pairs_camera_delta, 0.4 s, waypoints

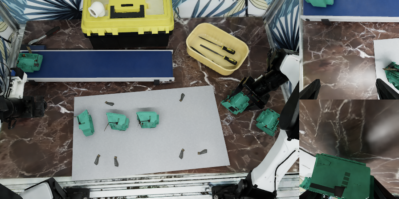R 340 9 894, -45 49 75, 70 71 -5, 69. L -394 19 781, 1 -3 100, 100 -2 -1, 93. Camera 871, 0 -39 -92

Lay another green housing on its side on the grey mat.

R: position x=+1 y=-7 z=-9 rotation rx=+1.1 ry=-0.1 rz=+0.0 grip=-13 | L: grip=-1
